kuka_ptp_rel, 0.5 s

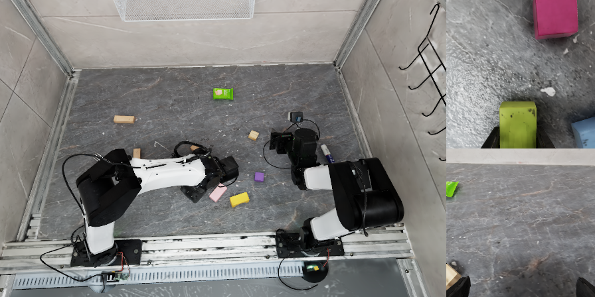R joints 6 87 17 44 3 2, 372 -279 68, 90 3 -44, 3 -100 1, 93. L joints -63 112 72 -57 -19 -112, 195 46 18, 22 26 -94, 75 -66 -1, 29. Camera -108 -29 862, 47 -3 -88, -4 -100 1

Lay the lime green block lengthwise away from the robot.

L: PTP_REL {A1 -2.64, A2 -16.42, A3 -9.06, A4 0.10, A5 -1.54, A6 22.29}
L: GRIP(18.6)
